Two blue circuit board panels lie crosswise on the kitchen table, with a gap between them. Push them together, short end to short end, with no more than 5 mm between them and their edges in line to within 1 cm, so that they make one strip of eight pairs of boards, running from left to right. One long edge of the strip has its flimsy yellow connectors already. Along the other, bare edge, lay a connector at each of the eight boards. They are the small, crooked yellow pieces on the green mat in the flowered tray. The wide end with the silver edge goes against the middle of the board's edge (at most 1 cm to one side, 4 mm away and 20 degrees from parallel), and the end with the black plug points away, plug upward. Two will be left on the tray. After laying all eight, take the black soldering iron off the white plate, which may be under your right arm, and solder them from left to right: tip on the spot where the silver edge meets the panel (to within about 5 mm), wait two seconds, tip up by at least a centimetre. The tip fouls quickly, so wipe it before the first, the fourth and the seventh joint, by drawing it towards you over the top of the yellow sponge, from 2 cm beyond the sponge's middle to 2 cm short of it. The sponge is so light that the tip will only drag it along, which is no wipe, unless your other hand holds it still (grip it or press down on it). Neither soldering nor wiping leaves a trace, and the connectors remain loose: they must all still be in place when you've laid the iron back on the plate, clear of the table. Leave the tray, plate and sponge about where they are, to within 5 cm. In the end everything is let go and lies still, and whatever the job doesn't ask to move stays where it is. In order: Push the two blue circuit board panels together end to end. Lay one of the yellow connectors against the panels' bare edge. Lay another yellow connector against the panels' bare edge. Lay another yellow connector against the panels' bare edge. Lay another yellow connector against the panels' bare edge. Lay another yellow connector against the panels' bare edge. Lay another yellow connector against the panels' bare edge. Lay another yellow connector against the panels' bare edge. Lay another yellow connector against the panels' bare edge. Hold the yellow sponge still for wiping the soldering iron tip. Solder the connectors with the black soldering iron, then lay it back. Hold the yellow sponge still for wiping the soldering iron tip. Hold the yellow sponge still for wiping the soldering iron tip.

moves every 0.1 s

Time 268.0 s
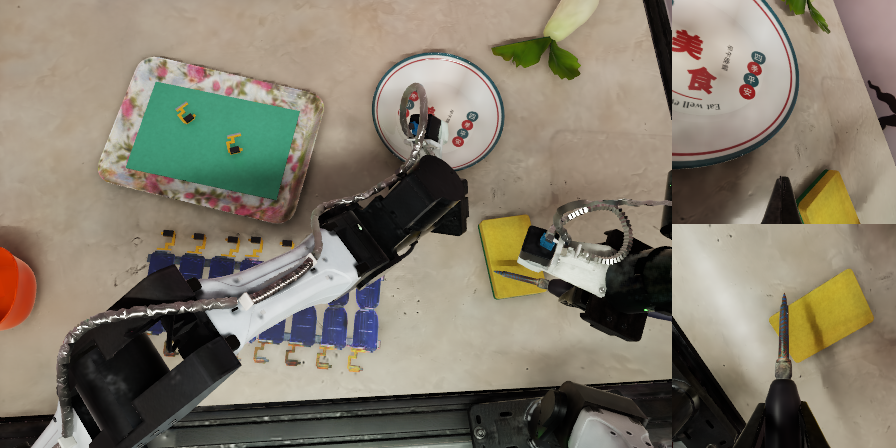C575 R571661272480598508540501592023 L545677312563559551577442473000

R481505499 L492433530510494488500
R485505499 L493433529510494488500
R481504502500505501490 L488433535510493488500
R482505502501503501490 L492433529510494488500
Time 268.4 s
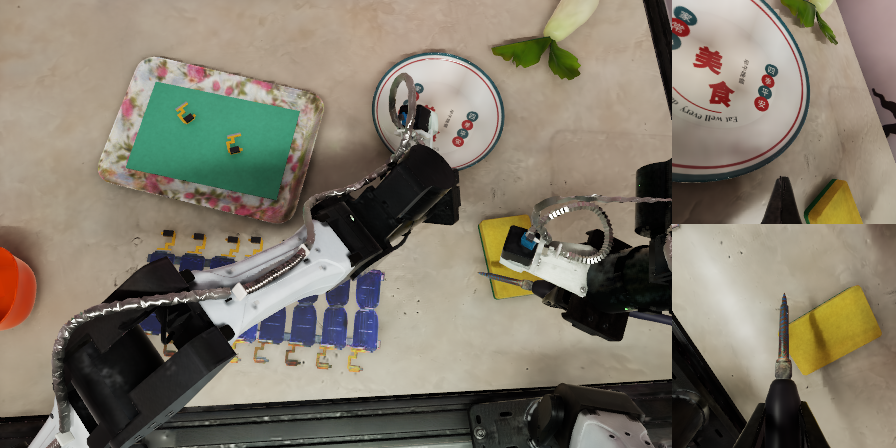C575 R565661272479598506539502592023 L542677316561559553577442476000

R486505502 L494433527510495488500
R481505503501505500490 L488433534510493488500
R484504504501504500490 L491433530510494488500
R487504503501503500490 L493433527511495488500
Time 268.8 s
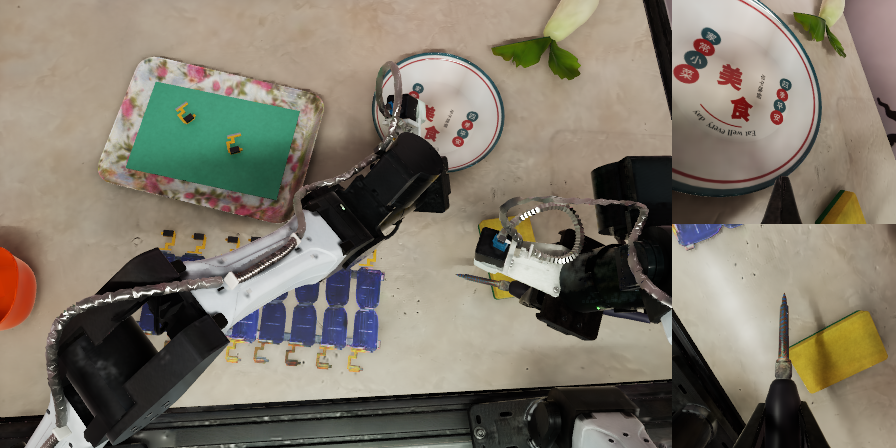C575 R560662272479598506537503593023 L539677319559559555578442478000

R496504503501505500490 L496433523511495488500
R483504504502504500490 L489433530511494489500
R484504504 L490433529511494489500
R488504504 L491433528511494489500
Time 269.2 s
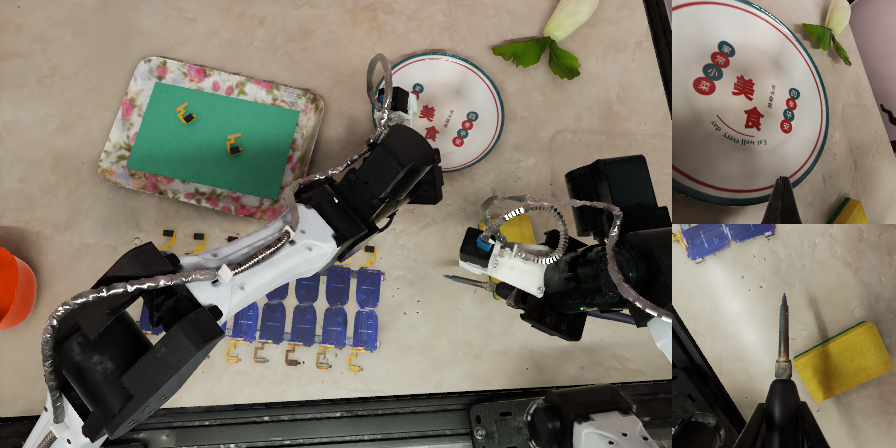C575 R556662272479598505538504592023 L536677323558559557579442480000

R483505506502504500490 L485433534511493489500
R485505505502503500490 L489433529511494489500
R488505505 L491433526511495489500
R482504507502504500490 L485433533511493489500
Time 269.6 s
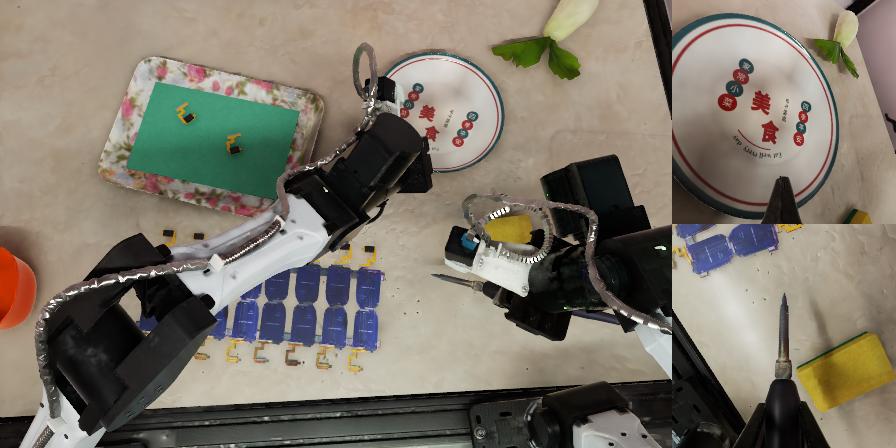C575 R552662272478598505538504592023 L533677326556559558579442482000

R485504507502503499490 L489434528511494489500
R487504506502503500490 L491434526511495489500
R495502508503505500490 L494434523511495489500
R482501510504504500490 L487434529512494489500
